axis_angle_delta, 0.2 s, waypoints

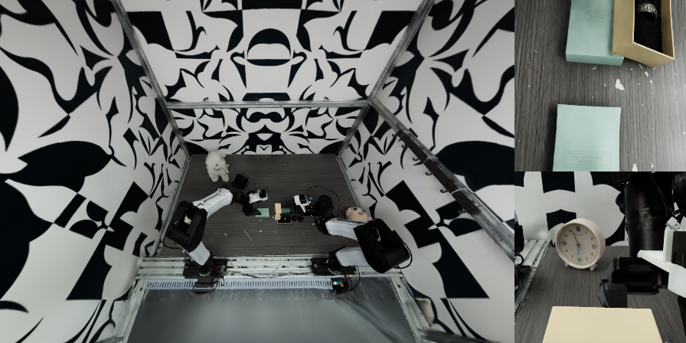R 206 -60 195, 1 100 0, 100 -1 -3, 46. L 267 51 94, -3 -69 -72, -100 -5 9, 72. Camera -120 66 893, 62 -1 -78, -1 -100 1

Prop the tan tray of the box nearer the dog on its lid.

right position: 6.2 0.3 0.7; rotation: 0.31 -0.86 0.41 1.5; gripper: 4.4
left position: 0.8 -1.5 4.5; rotation: -0.99 -0.11 -0.02 22.6; gripper: 7.2
